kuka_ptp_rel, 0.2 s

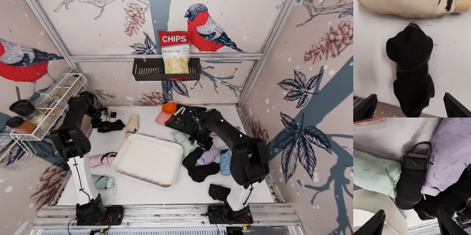R joints 20 104 86 -74 -8 52, 301 -179 114, -10 10 -99, -57 -82 -3, 68. L joints 17 140 136 -74 13 104, 505 414 97, 23 -13 -96, -97 -3 -23, 88. Camera -53 -56 797, 64 0 -77, -1 -100 -1

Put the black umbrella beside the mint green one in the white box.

R: PTP_REL {A1 3.10, A2 0.36, A3 -3.72, A4 4.14, A5 -1.07, A6 6.19}
R: GRIP(67.3)
L: GRIP(89.1)
